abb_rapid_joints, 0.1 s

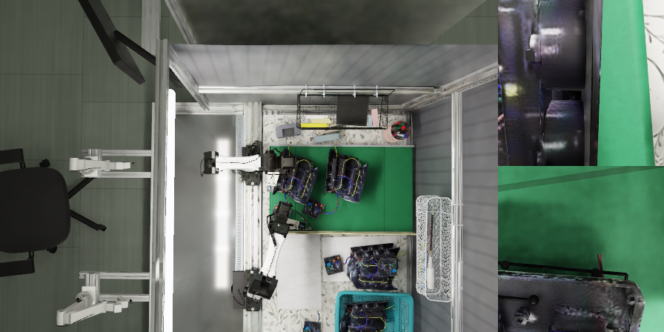R joints 70 111 84 -60 7 81, 132 43 81, 11 1 -99, -15 -99 -3, 27. L joints 1 44 45 -81 8 101, 116 284 144, 18 -14 -97, -96 18 -21, 3. Camera 19 247 1993, -2 3 -100, 100 0 -2
T_ROB_R: MoveAbsJ [70.4,110.8,84.0,-60.3,6.7,80.6], vmax, fine, tool0;
T_ROB_R: g_MoveTo 26.8;
T_ROB_L: MoveAbsJ [0.5,43.5,45.3,-81.2,8.1,100.9], vmax, fine, tool0;
T_ROB_L: g_MoveTo 3.1;

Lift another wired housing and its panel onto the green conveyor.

T_ROB_R: MoveAbsJ [70.6,112.0,80.6,-56.8,7.6,81.0], vmax, fine, tool0;
T_ROB_R: g_MoveTo 0.0;
T_ROB_L: MoveAbsJ [0.5,42.9,41.4,-76.8,14.5,101.7], vmax, fine, tool0;
T_ROB_L: g_MoveTo 0.0;
